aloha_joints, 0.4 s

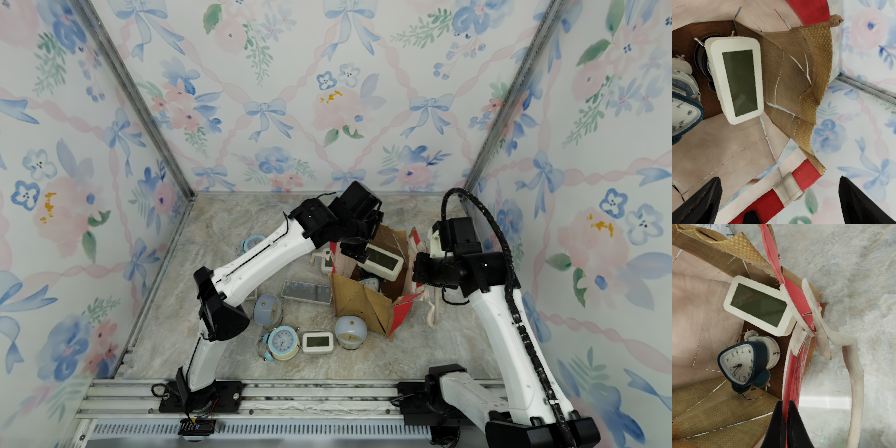R joints 8 61 71 -70 -7 18, 242 -253 244, 47 19 -87, -9 -96 -26, 3. L joints -55 122 137 -62 -2 -112, 325 -136 278, 41 -52 -75, 71 -34 62, 82. Camera -120 -42 884, 63 0 -78, 0 -100 0
[-0.955, 2.138, 2.386, -1.089, -0.037, -1.959, 0.89, 0.135, 1.070, 1.237, -1.219, -0.120, 0.320, 0.04]

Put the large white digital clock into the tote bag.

[-0.980, 2.033, 2.358, -1.044, -0.013, -1.907, 0.89, 0.138, 1.069, 1.245, -1.226, -0.111, 0.324, 0.00]
